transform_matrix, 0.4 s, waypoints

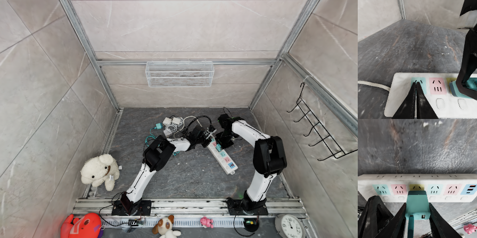R 333 -213 78, -2 9 -100, -89 -45 -2, 41. L 409 -165 57, 40 -76 -51, -89 -47 0, 0. Camera -112 57 897, 64 0 -77, 0 -100 0
right matrix: 0.447 -0.894 -0.021 0.333 -0.890 -0.447 0.092 -0.213 -0.091 -0.022 -0.996 0.078; gripper: 0.041
left matrix: 0.238 -0.885 0.400 0.409 -0.448 -0.465 -0.763 -0.165 0.862 0.003 -0.508 0.057; gripper: 0.000

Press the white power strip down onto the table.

right matrix: 0.445 -0.893 -0.065 0.329 -0.890 -0.449 0.081 -0.215 -0.102 0.021 -0.995 0.062; gripper: 0.000
left matrix: 0.244 -0.889 0.388 0.410 -0.452 -0.458 -0.766 -0.163 0.858 0.011 -0.513 0.038
